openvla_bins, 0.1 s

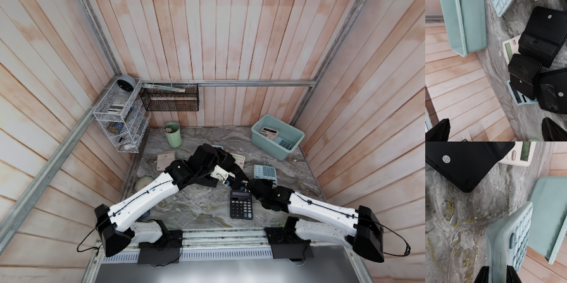R 253 215 817, 15 -15 98, 11 -98 -17, 15. L 32 95 709, 52 -5 85, -44 84 32, 86. Camera 893, 0 -63 -78

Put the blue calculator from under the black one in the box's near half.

131 109 124 122 130 132 0 128 128 128 128 128 128 255
